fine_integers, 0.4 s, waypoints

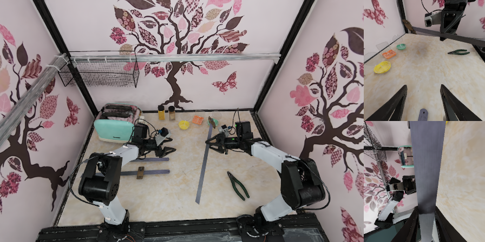R 340 -102 168, 24 88 -40, -12 -38 -92, 27. L 358 89 139, 25 -90 -37, -96 -27 2, 61. Camera -147 64 889, 67 -3 -74, -3 -100 2
33955,-10232,16822,-19694,2779,-1579,2684,35815,8946,13869,17235,-12881,11491,6067

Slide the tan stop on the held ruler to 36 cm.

30272,-3867,24969,-16119,936,-852,0,39565,6459,20377,14109,-11226,13087,6122
